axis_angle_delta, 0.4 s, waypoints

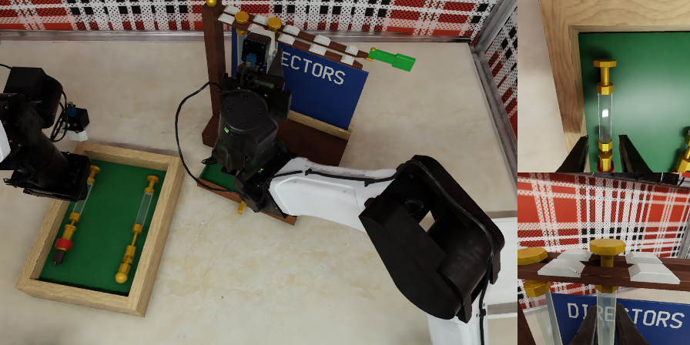R 474 -47 243, 94 -33 5, -34 -94 1, 14. L 315 286 92, 7 -2 -100, -20 -98 0, 26. Camera -6 0 755, 47 -4 -88, -2 -100 3

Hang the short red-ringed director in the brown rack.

right position: 0.0 0.0 -0.6; rotation: -0.18 0.48 0.86 0.6; gripper: 0.0
left position: 0.0 -0.2 -1.2; rotation: 0.18 0.95 0.26 0.5; gripper: 2.5
